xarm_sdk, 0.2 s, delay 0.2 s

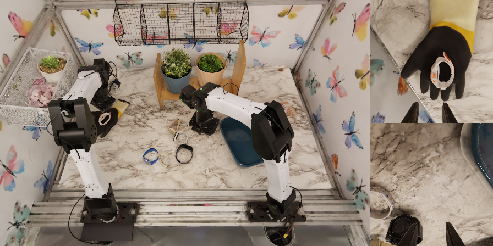R 289 -56 99, 2 -6 -100, -42 -91 5, 30. L 410 387 122, 12 34 -93, -45 -82 -35, 25. Camera -178 9 883, 55 2 -83, 0 -100 -2
right.set_servo_cartesian([289.2, -56.2, 98.6, 177.2, -2.5, -24.9])
right.set_gripper_position(287)
left.set_servo_cartesian([409.6, 387.4, 122.5, -159.3, 3.1, -27.7])
left.set_gripper_position(241)

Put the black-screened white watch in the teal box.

right.set_servo_cartesian([296.4, -8.9, 98.3, 179.2, -0.7, -24.7])
right.set_gripper_position(294)
left.set_servo_cartesian([409.5, 387.4, 122.4, -159.4, 3.2, -27.7])
left.set_gripper_position(246)
